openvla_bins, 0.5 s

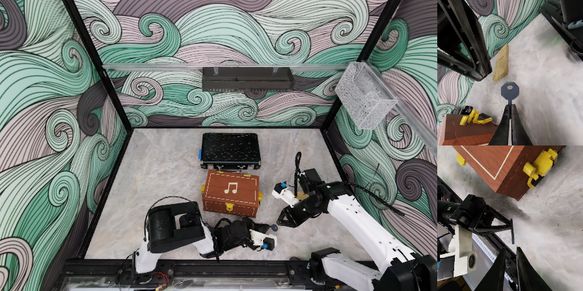R 226 274 755, -50 58 65, 74 -11 66, 19. L 182 313 800, 87 -9 48, 7 100 6, 5. Camera 871, 0 -65 -76

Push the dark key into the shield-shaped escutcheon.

128 128 128 128 128 128 53 128 128 129 127 128 127 0
